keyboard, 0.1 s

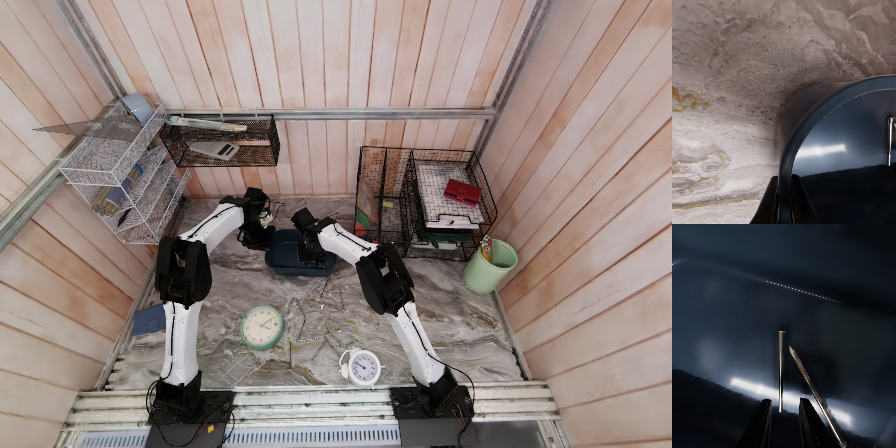R -91 852 543, -20 95 24, 96 15 23, 20. L -234 827 573, 19 98 11, 98 -19 -5, 6. Camera 882, 0 77 63, 100 1 0

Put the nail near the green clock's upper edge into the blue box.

R> d2 r12 s9 q1 l1 L> x6
